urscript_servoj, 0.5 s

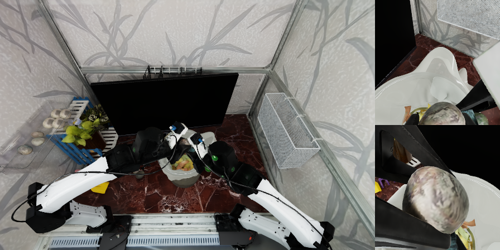R joints 47 51 60 -34 0 0, 209 -81 333, 63 67 -41, 73 -69 0, 23. L joints -60 79 85 -31 -5 -4, 221 -59 375, 52 -75 -41, -82 -58 1, 40. Camera -122 -65 894, 65 -1 -76, -1 -100 0
servoj([0.8235, 0.8911, 1.0536, -0.5909, -0.0051, 0.0013]) # right
rq_move(193) # right
servoj([-1.0542, 1.3814, 1.4905, -0.5470, -0.0836, -0.0670]) # left
rq_move(146) # left

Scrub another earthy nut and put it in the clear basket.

servoj([0.8262, 0.8942, 1.0518, -0.5695, 0.0009, 0.0048]) # right
rq_move(255) # right
servoj([-0.8605, 1.3575, 1.4525, -0.5849, 0.1133, 0.0069]) # left
rq_move(255) # left
